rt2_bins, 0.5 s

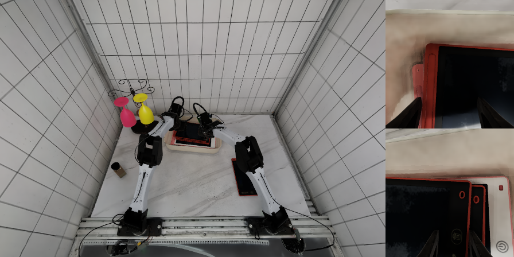R 541 -29 42, 55 5 -83, -13 -98 -14, 37. L 578 143 42, 42 -13 -90, -15 -99 8, 67. Camera -119 51 892, 63 0 -77, -1 -100 -1

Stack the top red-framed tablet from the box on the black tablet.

0 130 120 155 131 121 123 154 132 134 159 126 119 132 70
